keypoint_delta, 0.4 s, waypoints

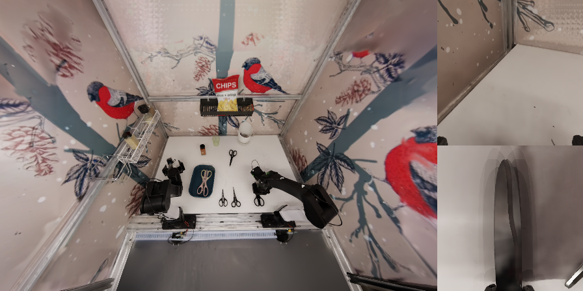R 268 872 291, -1 100 0, 100 1 -1, 17. L -343 777 470, -44 20 88, 90 3 44, 86. Camera 894, 0 77 64, 100 1 0

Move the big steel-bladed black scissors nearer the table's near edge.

R502507499519501494485500495 L500500500
